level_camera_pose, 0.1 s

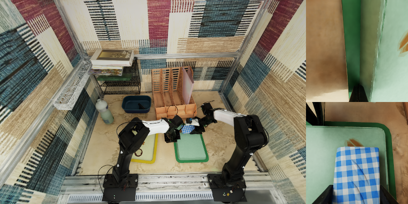R 248 834 475, -60 80 2, -2 -4 100, 59. L 129 865 400, 31 95 1, 95 -31 2, 0. Camera 882, -2 75 67, 100 3 0
R562708369440580502498496600059 L532716350531595501595469502000

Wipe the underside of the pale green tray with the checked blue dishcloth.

R564711357443582500498499600019 L531718349528596500596472502000
